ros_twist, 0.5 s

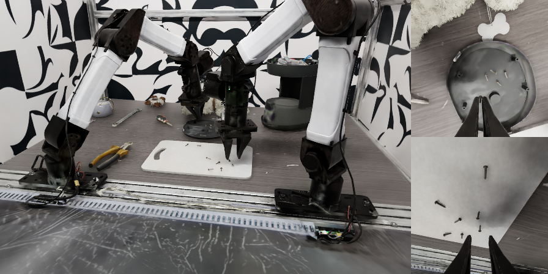R 156 -101 44, 0 1 -100, 31 -95 -1, 26. L 434 46 50, 23 -14 -96, -27 -96 7, 4. Camera -550 -138 393, 91 15 -39, 16 -99 0

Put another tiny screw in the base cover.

right_twist: {linear: {x: -0.001, y: 0.000, z: -0.002}, angular: {x: 0.00, y: 0.00, z: 0.00}}
right_gripper: {position: 0.027}
left_twist: {linear: {x: 0.002, y: 0.003, z: -0.044}, angular: {x: 0.00, y: 0.02, z: 0.00}}
left_gripper: {position: 0.000}
